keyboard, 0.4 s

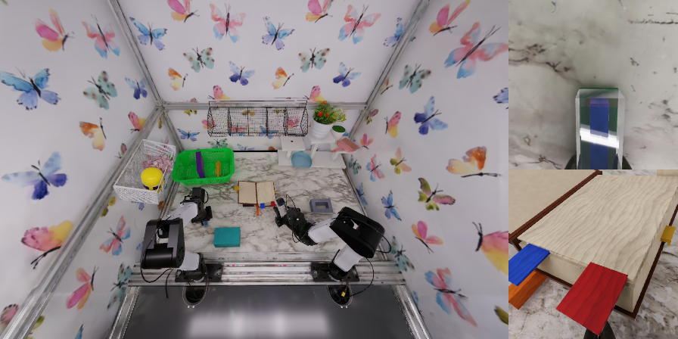R 117 832 410, -49 44 75, 83 0 55, 0. L -267 865 379, -6 97 22, 96 0 26, 24. Camera 888, 0 77 64, 100 0 0

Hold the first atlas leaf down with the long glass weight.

R> a1 r14 s2 k1 l1 L> x24
